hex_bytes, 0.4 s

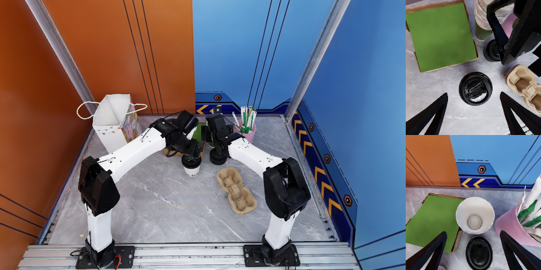R 62 675 613, -4 56 83, 100 -1 5, 92. L -57 684 504, 21 91 37, 93 -7 -36, 89. Camera 858, 0 76 65, 100 0 0

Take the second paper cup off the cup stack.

80080080080080080003C7E87EB7F488A7457871B5
